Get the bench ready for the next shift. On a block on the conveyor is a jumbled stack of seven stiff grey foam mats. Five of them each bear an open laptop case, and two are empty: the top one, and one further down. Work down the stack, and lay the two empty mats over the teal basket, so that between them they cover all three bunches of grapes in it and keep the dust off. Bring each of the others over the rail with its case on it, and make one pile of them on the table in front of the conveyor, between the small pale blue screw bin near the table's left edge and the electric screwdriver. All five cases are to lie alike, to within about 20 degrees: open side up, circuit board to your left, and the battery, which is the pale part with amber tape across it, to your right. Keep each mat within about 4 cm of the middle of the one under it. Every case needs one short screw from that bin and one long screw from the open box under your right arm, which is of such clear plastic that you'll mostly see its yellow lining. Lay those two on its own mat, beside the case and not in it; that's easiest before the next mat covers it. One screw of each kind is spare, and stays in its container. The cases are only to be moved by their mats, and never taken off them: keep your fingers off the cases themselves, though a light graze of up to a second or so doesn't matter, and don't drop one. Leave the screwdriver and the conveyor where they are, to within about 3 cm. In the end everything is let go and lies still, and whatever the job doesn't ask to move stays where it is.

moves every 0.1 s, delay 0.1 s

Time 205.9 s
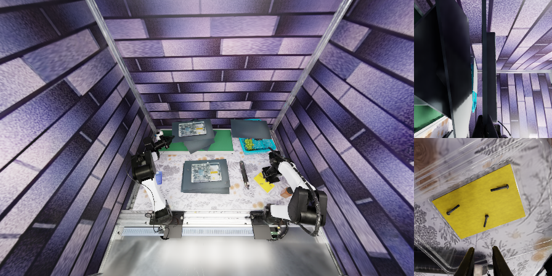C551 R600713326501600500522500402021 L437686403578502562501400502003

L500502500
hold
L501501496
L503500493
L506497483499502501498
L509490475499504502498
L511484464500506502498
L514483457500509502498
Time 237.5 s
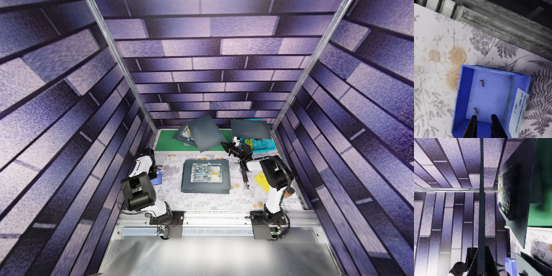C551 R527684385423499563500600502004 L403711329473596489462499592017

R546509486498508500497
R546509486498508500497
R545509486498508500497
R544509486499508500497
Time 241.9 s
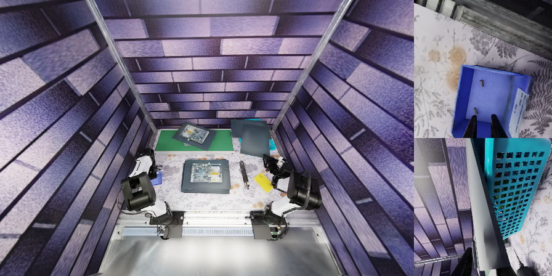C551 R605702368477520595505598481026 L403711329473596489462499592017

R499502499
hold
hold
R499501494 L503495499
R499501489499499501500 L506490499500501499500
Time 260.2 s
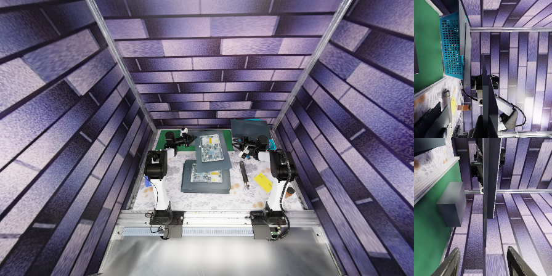C551 R545681384402499518501400500051 L482681396596500527500400501003

L500498499
R496500499 L500498499
R492500498500499500500 L500498499
R483499496500497500500
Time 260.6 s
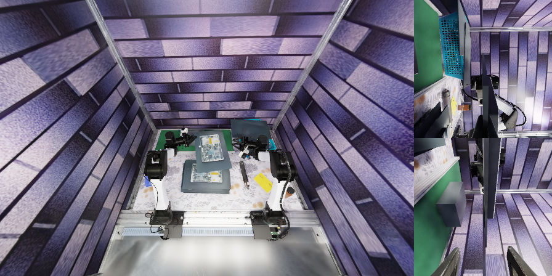C551 R545681384402499518501400500051 L482680396596500527500400500003

R476499494500496500500
R473498495500497500500
R475498497500498500500
R479498500
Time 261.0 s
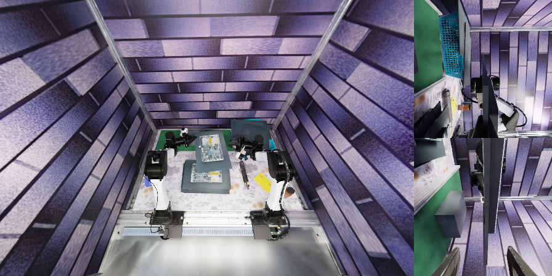C551 R536681380401500512500400501051 L482680396596500527500400500003

R487498502
R489498503
R491498503
R490497502
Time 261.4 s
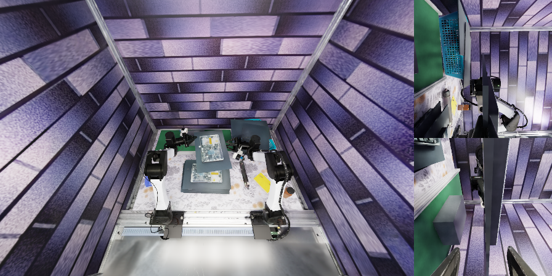C551 R532681380401500511500400501051 L482680396596500527500400500003

R490497501501501500500
R491496501
R492496501
R492496500502500500500
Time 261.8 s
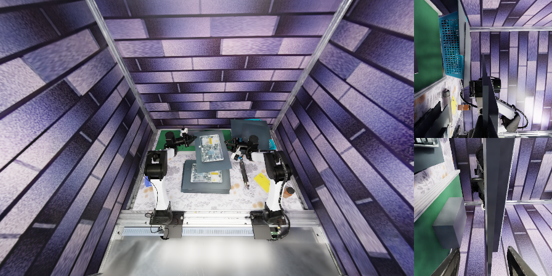C551 R529681379401500510500400502051 L482680396596500527500400500003

R495496501502501500484
R497496502502501500484
R499496502502501500491
R499496503
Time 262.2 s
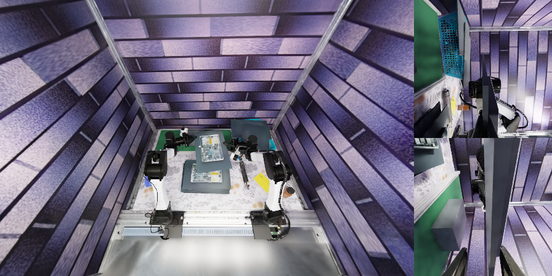C551 R528681379400500510500400501036 L482680395596500527500400500003

R499496502
R499496502
R499497502501501500464
R499497501501501500464
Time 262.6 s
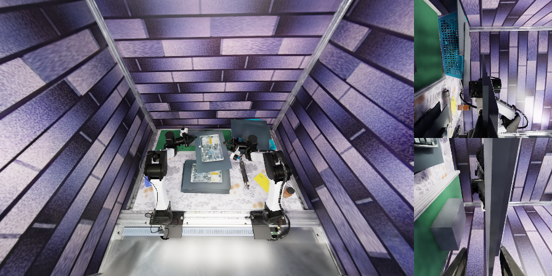C551 R528681379401500510500400501026 L482680395596500527500400500003

R499497501500501500485
hold
hold
hold
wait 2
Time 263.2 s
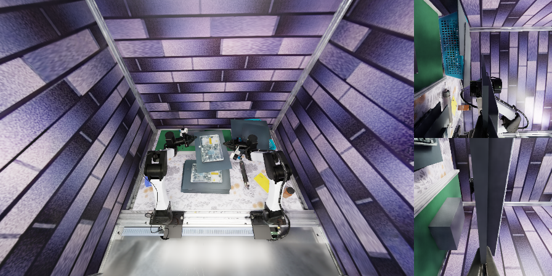C551 R528680379401500510500400499004 L482680396596500527500400500003

hold
hold
hold
hold
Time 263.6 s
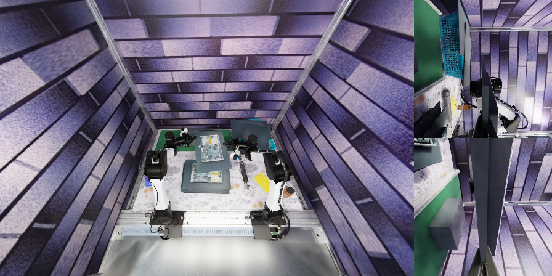C551 R528680379401500510500400500004 L482680395596500527500400500003

L501500501501500500540
L501502501500500500540
L501502501502500500539
R502494499504498501497 L500505501502500501514
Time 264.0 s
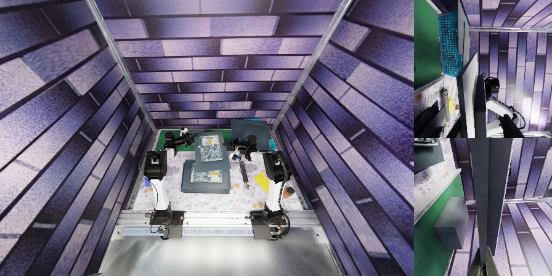C551 R528682380401502513499400504004 L482679395596499527499400502044

R502492498505498501497 L500507502502500501507
R502492497505497501497 L500508502
R501493498505498501498 L496507500
R501494498504498501498 L492508497502501501500
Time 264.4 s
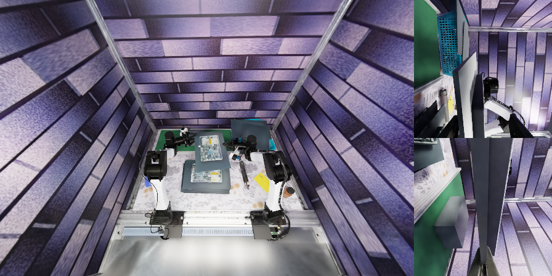C551 R528682380401501513499400503004 L482679395596499527498400502054

R500495498503498501498 L480507493502502501500
R500497499 L470508488502503501500
L460515486498499503500
L457522485494495504500
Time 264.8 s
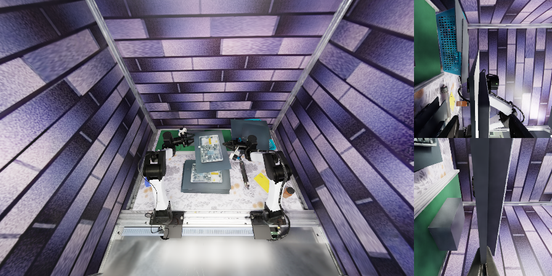C551 R527680379401500511500400499004 L477678394597499525499400500054

R500500502 L466525483490493505500
R500501502 L473527483488491506500
R500501502 L477531481484489508500
R500501502 L477533481481486510500
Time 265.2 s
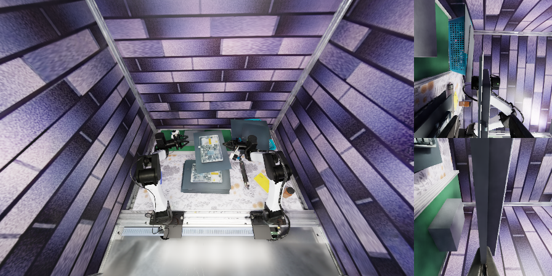C551 R527680379401500510500400500003 L466679388594506533504400507054

L474534479479484512500
L472536478478482513500
R498502502500505499498 L471539475477482513492
R496502503501511498498 L471540474476482513492
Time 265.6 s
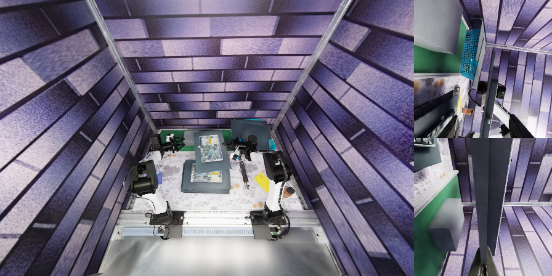C551 R527680379401500510500400499003 L459680384588518545511402519053

R493500500501519497498 L471540473475482513490
R490496494501524495498 L471538472475482514494
R487487486503527494498 L471538471475482514492
R488479485505528494498 L471538470475482513495
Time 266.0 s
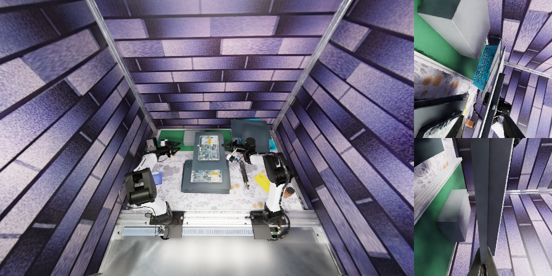C551 R524683378404505529496400505003 L450684377573539556517410540039

R492479484504530494498 L471539469474482513493
R496482485503532495498 L471540467474482513495
R499484484501533495498 L471539467473482512493
R502484483501534496498 L470538465473481512495
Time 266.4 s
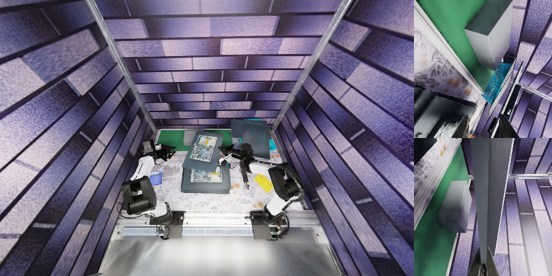C551 R519680371413512549491401508003 L443687371559554560519419555032

R504482482500534498498 L470538465473481511493
R507480481500535500498 L470537463473481512495
R509480479500535501498 L470537462473480511493
R511481478500536503498 L470537461472480511495
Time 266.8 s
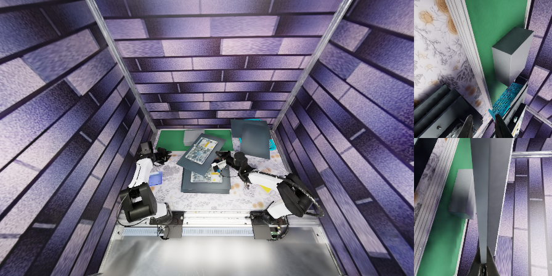C551 R514680361433523571485403517003 L434690364538571559515433572023

R513483476499536504498 L470536461472480511495
R515486474499537505498 L470535460472480512500
R517488473500538505498 L470532460473481512500
R517486473501539506498 L470529460474481512500
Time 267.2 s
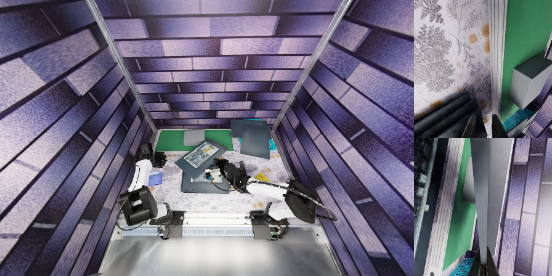C551 R512684350452530582484405525003 L428695357522583551507446584018

R516483473504539507498 L471527461474481512500
R515486473506540507498 L470525461474481513500
R516494474507536505498 L470523461474481513500
R517499474509533502498 L471523461474481513500
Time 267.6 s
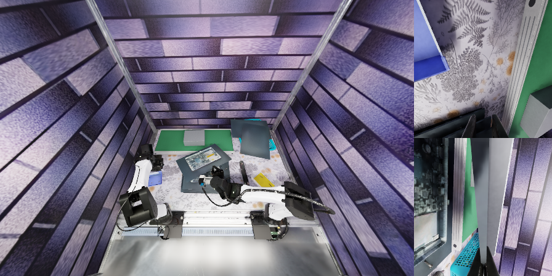C551 R510684338476532592491405531003 L420699350504592539495461592018

R520500478511527501498 L472524460473481512500
R520497480513524500498 L472526459472481512500
R520495484514520500498 L472526459472482512500
R518493486516517499498 L473524459472482512500
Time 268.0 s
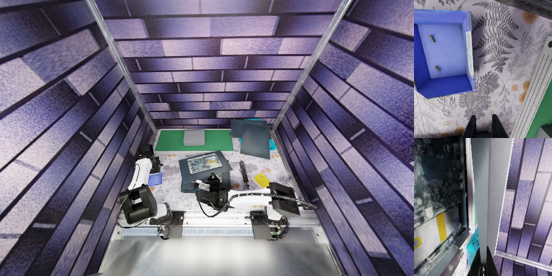C551 R509690329494533594497406533003 L413702343488596524480474595018

R517493487517513498498 L471526459473483512500
R516492488518510496498 L469527459474484513500
R513490491518507495498 L476525461477488509500
R510487493518504494498 L484524463479492505500
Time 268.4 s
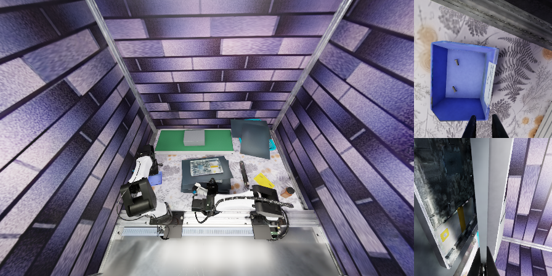C551 R510697323508532594503405532003 L405707337474596506465485592018

R507485495517501494498 L492520468482496502500
R506487495514499492498 L496518470483498500500
R505488497512498491498 L498517473484500499500
R503490498510497490498 L499516473484500499500
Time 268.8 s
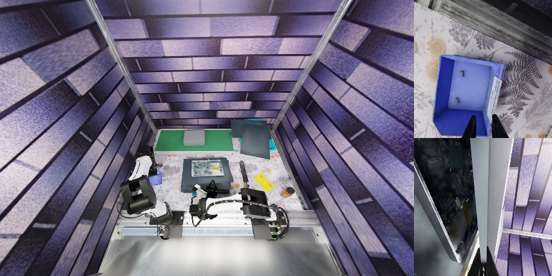C551 R510698321513527595507404527003 L403708336472596503462486591018

R504492498508497489498 L499516473484500499500
R505494498506496488498 L500516474484501499500
R505498498503497489514 L501514476486501499500
R505503498501497491505 L501507482490501499500
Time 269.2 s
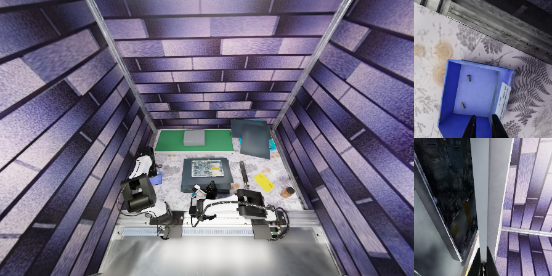C551 R510698321514526596507403525004 L403710333472596496461493592018

R505508498499497492506 L500502490494501499500
R506513498497497492500 L500500496
R508515498496497491511
R509513499495497490508 L500499502
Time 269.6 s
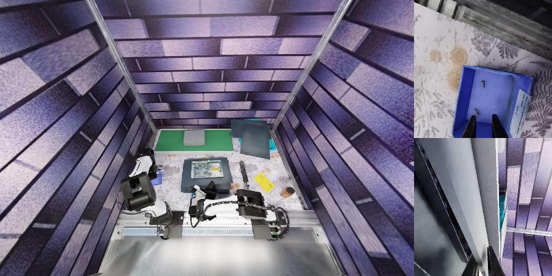C551 R509702320513529595511404527013 L403712329473595488461500592018

R509510499496498491500 L500498503
R510504500498498490500 L500498503
R510502500498498491508 L500498503
R511503501498497490508 L500498503
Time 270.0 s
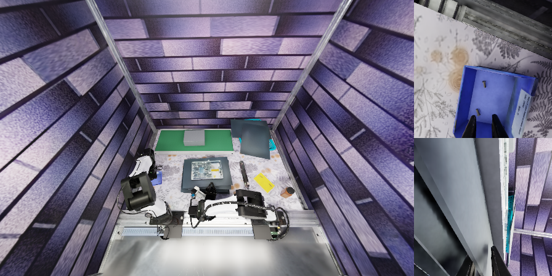C551 R508706319512534593513406533022 L403712328473595488462501592018

R512504501498497490500 L500498503
R512504501498497490500 L500499503
R512500500498498490500 L500499502
R513499500499498489500
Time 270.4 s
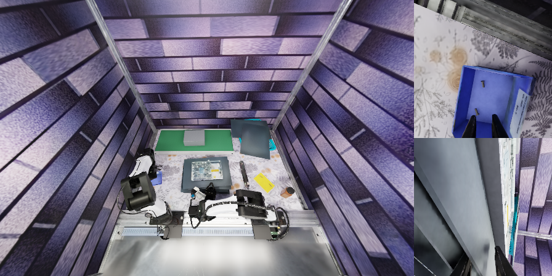C551 R507709319510536593514407535026 L403712329473595488462500592018

R515498501499498489500
R515498501500498488500
R516497501500498488500
R516497501500499488500
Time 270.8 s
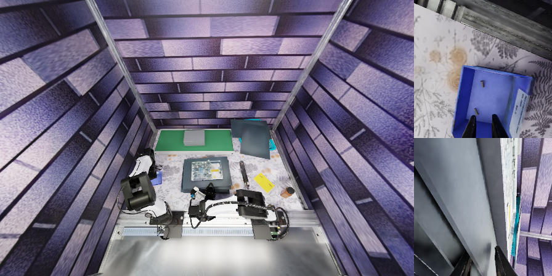C551 R507709319510537592514408536026 L403711329473595488462500592018

R514497501500499489500
R510497501500499491500
R508498501501499494500
R504498501501500497500
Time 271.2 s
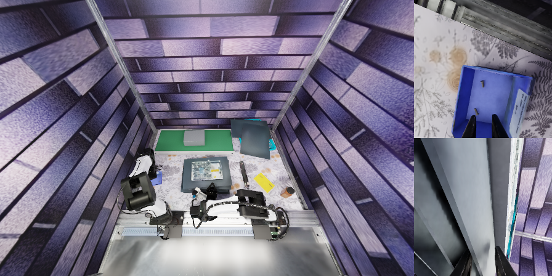C551 R510709319512537592506407536026 L403711329473595488462500592018

R502499501
R499498501
R498499501
R498499501
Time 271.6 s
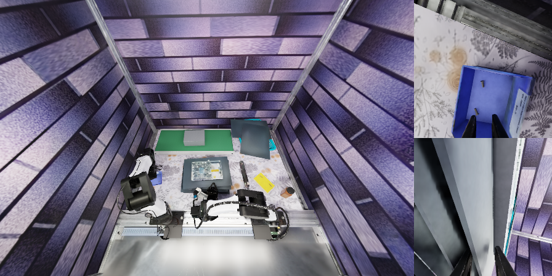C551 R511709319513536592503407536026 L403711329473595488462500592018

R497499501
R497499501
R497499501
R498500501
R498500500
